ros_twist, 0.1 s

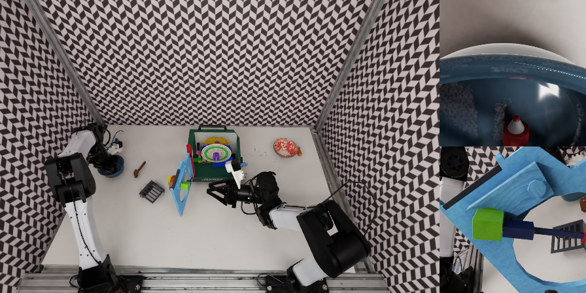R 260 -25 199, 15 99 -2, 82 -14 -55, 35. L 447 439 25, -1 1 -100, -29 -96 0, 29. Camera -109 -52 870, 64 0 -77, 0 -100 0

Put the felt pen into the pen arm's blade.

right_twist: {linear: {x: 0.000, y: 0.000, z: 0.000}, angular: {x: 0.04, y: 0.23, z: 0.00}}
right_gripper: {position: 0.036}
left_twist: {linear: {x: 0.000, y: 0.000, z: 0.000}, angular: {x: 0.00, y: 0.00, z: 0.00}}
left_gripper: {position: 0.029}
